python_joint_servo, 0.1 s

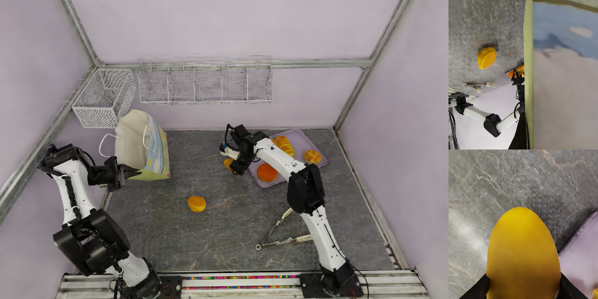R joints 31 139 128 -63 -4 -26, 454 -13 63, 20 20 -96, 83 -55 6, 60. L joints 34 91 89 -86 53 -60, 304 352 254, 46 -66 -60, 88 23 42, 2. Camera -121 57 881, 64 -1 -77, -2 -100 0
right.servo_j([0.547, 2.428, 2.229, -1.098, -0.063, -0.448])
right.gripper.move(0.060)
left.servo_j([0.601, 1.593, 1.556, -1.503, 0.927, -1.049])
left.gripper.move(0.002)

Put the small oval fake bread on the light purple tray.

right.servo_j([0.490, 2.369, 2.265, -1.029, -0.057, -0.348])
right.gripper.move(0.036)
left.gripper.move(0.000)
